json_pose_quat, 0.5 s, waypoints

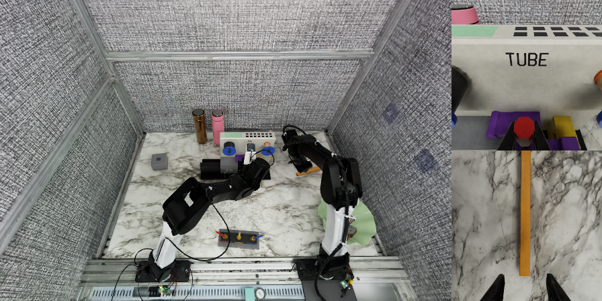R 429 -320 76, 15 -47 -87, -95 -30 -1, 41. L 434 -40 159, 95 -1 -30, -1 -100 0, 16. Camera -118 64 887, 63 0 -78, -1 -100 -1
{"right": {"position": [0.429, -0.320, 0.076], "rotation": [0.151, 0.778, -0.574, 0.209], "gripper": 0.041}, "left": {"position": [0.434, -0.040, 0.159], "rotation": [0.006, 0.805, -0.004, 0.593], "gripper": 0.016}}

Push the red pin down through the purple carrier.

{"right": {"rotation": [0.153, 0.776, -0.574, 0.211], "gripper": 0.042}, "left": {"position": [0.433, -0.041, 0.155], "rotation": [0.006, 0.807, -0.003, 0.591], "gripper": 0.000}}
